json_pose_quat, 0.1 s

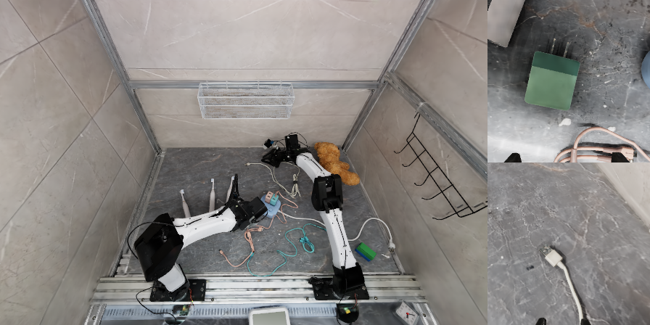R 599 -57 76, 32 79 -53, 92 -38 -1, 22. L 242 61 80, 41 -2 -91, 25 -96 14, 57. Camera -121 67 886, 65 -1 -76, -1 -100 1
{"right": {"position": [0.599, -0.057, 0.076], "rotation": [0.274, -0.728, -0.483, -0.402], "gripper": 0.022}, "left": {"position": [0.242, 0.061, 0.080], "rotation": [0.041, 0.967, 0.141, 0.208], "gripper": 0.057}}

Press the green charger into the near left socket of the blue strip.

{"right": {"position": [0.605, -0.055, 0.071], "rotation": [0.265, -0.730, -0.480, -0.407]}, "left": {"position": [0.237, 0.072, 0.089], "rotation": [0.017, 0.923, 0.050, 0.381], "gripper": 0.058}}
